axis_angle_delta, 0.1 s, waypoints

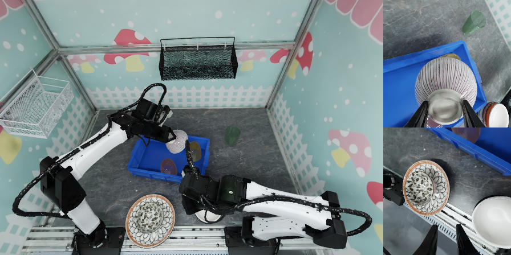R 84 -57 203, 21 46 -86, 40 -84 -35, 24. L 355 23 229, 32 -54 -78, -51 -79 34, 41. Camera -129 -76 880, 63 0 -77, -1 -100 -1

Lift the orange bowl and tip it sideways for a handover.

right position: -2.0 -2.5 -4.5; rotation: -0.91 -0.41 0.01 18.4; gripper: 2.4
left position: 2.0 2.2 -0.6; rotation: 0.92 -0.39 -0.01 14.0; gripper: 2.6
